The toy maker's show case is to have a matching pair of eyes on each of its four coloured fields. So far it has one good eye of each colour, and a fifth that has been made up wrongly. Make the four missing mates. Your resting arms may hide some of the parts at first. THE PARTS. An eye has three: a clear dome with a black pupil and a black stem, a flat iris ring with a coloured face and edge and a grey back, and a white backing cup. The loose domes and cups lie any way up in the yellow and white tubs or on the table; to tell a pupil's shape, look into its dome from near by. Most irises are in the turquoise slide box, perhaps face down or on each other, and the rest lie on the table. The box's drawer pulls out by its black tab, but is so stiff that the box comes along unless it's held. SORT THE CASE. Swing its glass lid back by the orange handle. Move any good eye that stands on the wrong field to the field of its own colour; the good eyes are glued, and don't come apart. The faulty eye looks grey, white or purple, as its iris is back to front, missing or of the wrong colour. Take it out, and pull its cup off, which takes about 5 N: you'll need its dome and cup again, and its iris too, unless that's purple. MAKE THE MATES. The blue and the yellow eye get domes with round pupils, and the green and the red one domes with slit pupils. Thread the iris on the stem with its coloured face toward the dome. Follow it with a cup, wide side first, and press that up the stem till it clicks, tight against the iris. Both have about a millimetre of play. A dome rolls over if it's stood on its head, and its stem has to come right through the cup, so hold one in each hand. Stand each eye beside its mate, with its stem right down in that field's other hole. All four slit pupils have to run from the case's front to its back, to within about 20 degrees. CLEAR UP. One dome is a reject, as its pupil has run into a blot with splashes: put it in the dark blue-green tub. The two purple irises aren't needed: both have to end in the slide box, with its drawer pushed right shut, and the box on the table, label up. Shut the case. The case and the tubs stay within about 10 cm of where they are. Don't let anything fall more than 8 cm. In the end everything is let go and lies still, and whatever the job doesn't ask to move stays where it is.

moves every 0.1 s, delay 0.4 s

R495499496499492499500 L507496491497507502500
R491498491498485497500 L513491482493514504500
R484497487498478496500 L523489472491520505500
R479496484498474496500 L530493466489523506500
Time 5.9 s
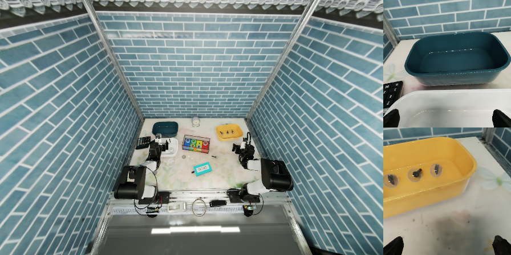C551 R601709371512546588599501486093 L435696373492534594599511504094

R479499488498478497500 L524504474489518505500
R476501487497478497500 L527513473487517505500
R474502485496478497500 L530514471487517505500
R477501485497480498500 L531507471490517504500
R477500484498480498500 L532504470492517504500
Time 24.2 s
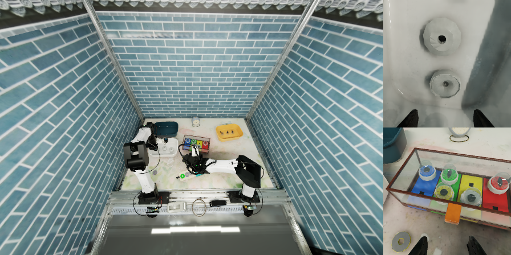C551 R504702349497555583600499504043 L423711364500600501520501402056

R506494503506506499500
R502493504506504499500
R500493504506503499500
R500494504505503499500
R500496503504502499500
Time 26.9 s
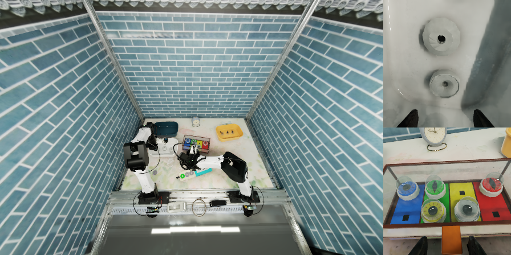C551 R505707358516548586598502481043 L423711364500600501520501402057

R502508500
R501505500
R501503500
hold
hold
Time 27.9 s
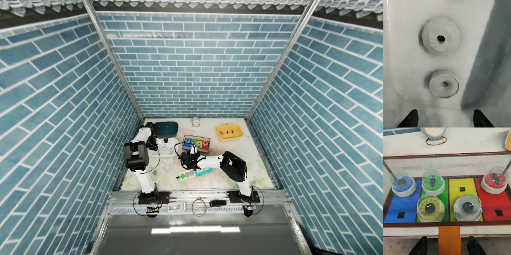C551 R505710359515550585598501482043 L423711363500600501520501402057

R500499500500500500494
R500499500500500500494
R500499500500500500494
R500499500500500500494
R500499500500500500494
R500499500500500500494
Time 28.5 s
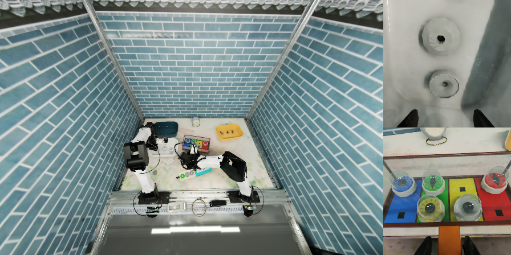C551 R505710359515550585598501482034 L423711363500600501520501402057

R500499500500500500494
R500499500500500500494
R499499500501500500494
R498499500501500501494
R498499500501500501495
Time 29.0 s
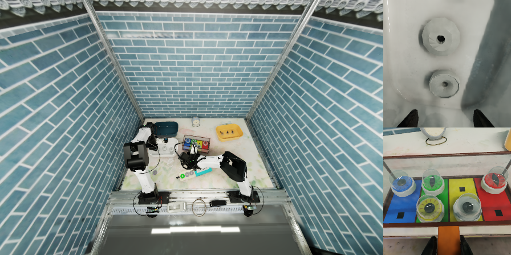C551 R505710359515550585598501482022 L423711363500600501520501402057

R498499500501500501495
R498499500501500501507
hold
hold
hold
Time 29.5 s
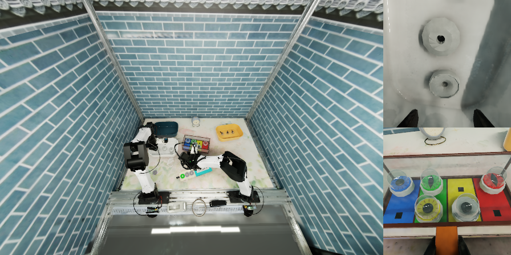C551 R506710359516550585598500482020 L423711363500600501520501402057

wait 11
R501484508498500501500
R503470515495500502500
R503458524492500502500
R505446533491500503500
R507442543491500505500
R510443549492500506500
R511454550492499505500
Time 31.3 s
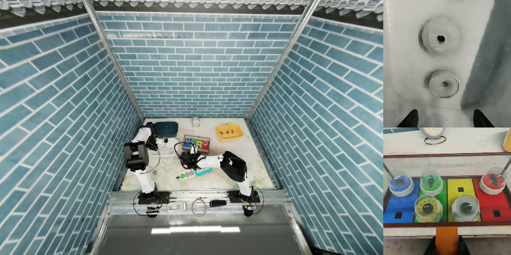C551 R506710359516551585598499482020 L423711363500600501520501402057

R510466546490498504500
R506480529492497501500
R506487528491497500500
R507490531491497500500
R506491529492497501500
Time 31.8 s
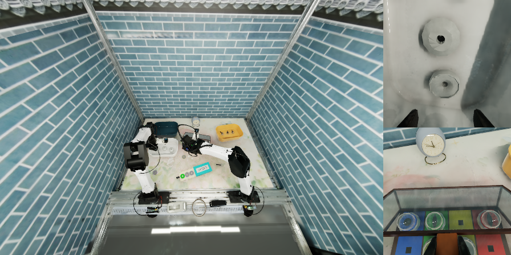C551 R508693376515561578598502480020 L423711363500600501520501402057

R506495531492498502500
R505499527492497501500
R505500528492498501500
R505502524493498502500
R503503516493498502500
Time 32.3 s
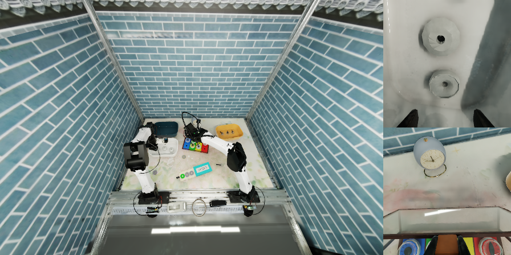C551 R511688389514567573598501480020 L423711363500600501520501402057

R502503511494498501500
R501502506495498501500
R501502505496498501500
R500502504496498501500
R501502505496499501500
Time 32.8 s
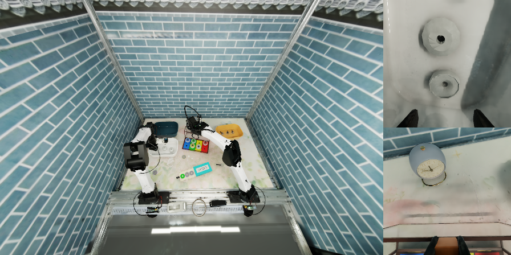C551 R513689400514571569598500480020 L423711363500600501520501402057

R501503506496499501500
R501503506496499501500
R500502505496498501500
R500501502497498501500
R499500499497498501500
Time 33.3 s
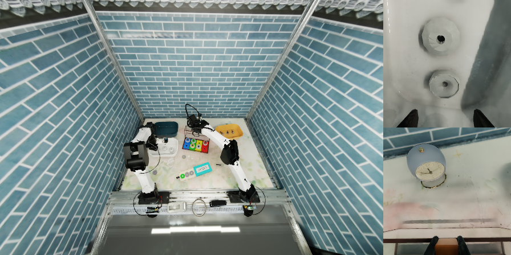C551 R514690404513574566598500481020 L423711363500600501520501402057

R499499497
R499499497
R499499497
R499499497
R499499497
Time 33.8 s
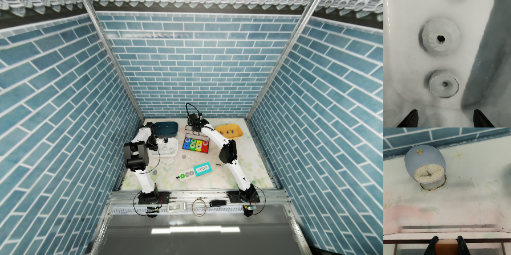C551 R514691406513575565598500481020 L423711363500600501520501402057

R499499497
R499499497
R499499497
R499499497
R499499497
R500499497
R500499498
